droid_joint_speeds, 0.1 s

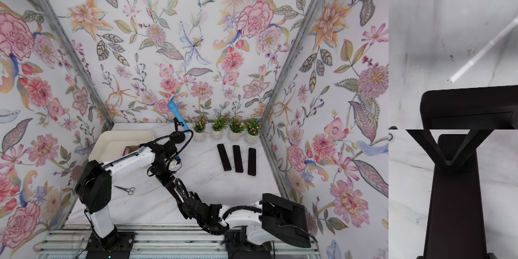R joints 72 78 23 18 23 16, 165 -5 80, 60 57 -56, 70 -71 2, 47. L joints -38 106 82 -68 4 8, 252 91 95, -8 -3 -100, -71 -70 8, 82. Camera -112 -68 870, 68 0 -73, 0 -100 0

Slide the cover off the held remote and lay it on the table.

[0.00, -0.02, 0.00, -0.02, 0.00, 0.00, 0.99, 0.07, -0.01, 0.06, -0.07, 0.02, 0.08, 0.13]
